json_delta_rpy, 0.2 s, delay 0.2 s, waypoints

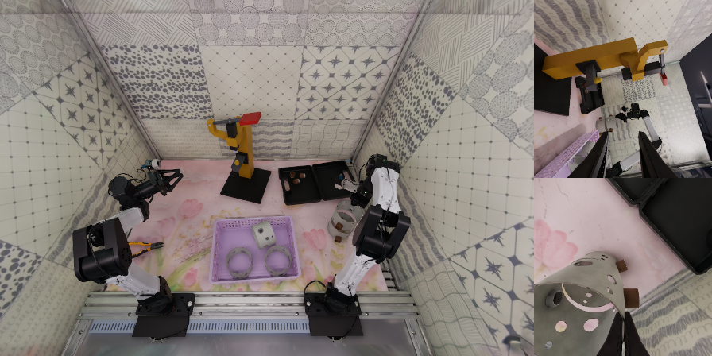R 345 -432 162, 10 6 -99, 78 -63 4, 3. L 399 284 280, 56 -82 7, -19 -5 98, 32. Camera -118 -60 895, 63 -1 -78, 0 -100 1

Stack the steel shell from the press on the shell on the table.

{"right": {"position": {"x": -2.5, "y": 0.8, "z": -5.8}, "rotation": {"roll": 0.6, "pitch": 1.4, "yaw": 0.1}, "grip": 0.00}, "left": {"position": {"x": 0.1, "y": 0.3, "z": 0.0}, "rotation": {"roll": 0.0, "pitch": 0.0, "yaw": -0.4}}}
